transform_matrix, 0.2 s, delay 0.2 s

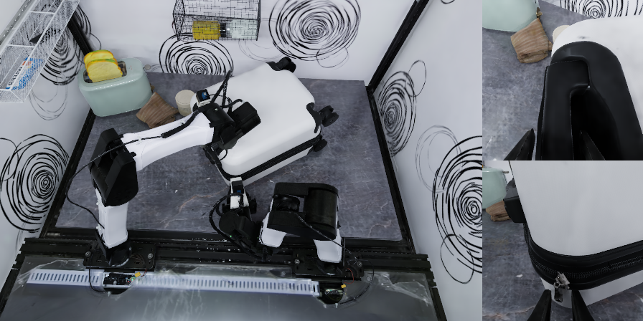R 211 -23 78, 96 20 -18, 21 -98 1, 21. L 354 69 196, 67 38 -64, 48 -88 -2, 42. Camera -176 -43 894, 51 0 -86, 3 -100 2
right matrix: 0.177 0.210 0.962 0.211 0.052 -0.978 0.204 -0.023 0.983 0.014 -0.184 0.078; gripper: 0.021
left matrix: 0.575 0.476 0.666 0.354 0.293 -0.879 0.376 0.069 0.764 -0.021 -0.645 0.196; gripper: 0.042

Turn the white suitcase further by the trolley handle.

right matrix: 0.177 0.210 0.962 0.211 0.051 -0.978 0.204 -0.021 0.983 0.013 -0.184 0.079; gripper: 0.009
left matrix: 0.578 0.468 0.669 0.352 0.293 -0.884 0.365 0.071 0.762 -0.015 -0.648 0.198; gripper: 0.029
